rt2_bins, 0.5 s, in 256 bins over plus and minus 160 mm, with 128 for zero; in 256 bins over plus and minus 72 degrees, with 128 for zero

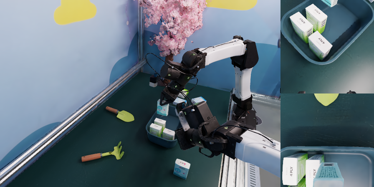R 361 -24 161, 44 7 -90, 0 -100 -8, 19. L 219 130 161, 44 -58 -69, -69 -70 15, 47. Camera 157 611 651, 38 -74 -56, -89 -46 0

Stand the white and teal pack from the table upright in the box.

0 129 129 129 129 127 128 212 86 151 116 149 140 179 130
